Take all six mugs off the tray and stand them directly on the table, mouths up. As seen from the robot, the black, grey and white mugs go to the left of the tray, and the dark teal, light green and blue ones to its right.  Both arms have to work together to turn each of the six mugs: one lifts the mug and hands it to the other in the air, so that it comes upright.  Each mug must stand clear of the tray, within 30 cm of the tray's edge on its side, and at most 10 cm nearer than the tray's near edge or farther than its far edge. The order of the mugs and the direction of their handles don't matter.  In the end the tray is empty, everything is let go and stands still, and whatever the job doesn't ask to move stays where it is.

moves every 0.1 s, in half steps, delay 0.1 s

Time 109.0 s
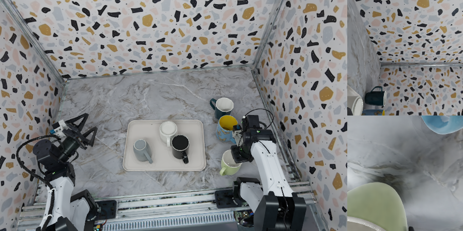C558 R565716334500599511598498520007 L415676357546501589498400502095

R503500551524500499494 L503492500
R503500551524500499494 L500494500
R503502551523500500494 L500496500
R500500551523500500494
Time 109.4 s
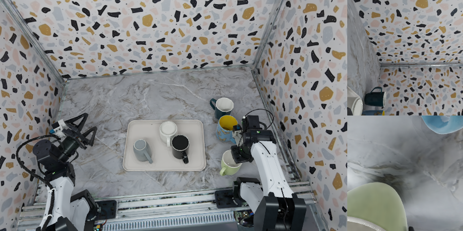C558 R565716334500599512598498521007 L415675357546500589498400501095

R500500551523500500494
R501500550523500500494
R503500551523500500494
R503500551524500499540
R501500550524500499540
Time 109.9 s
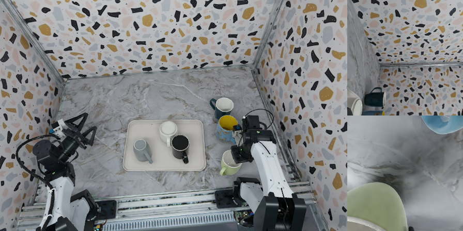C558 R565716335500599512598498521012 L415675357546499589499400500095

R501496547521500499540
R500488541520500501527
R502480530516500500521
R501472518510500500509
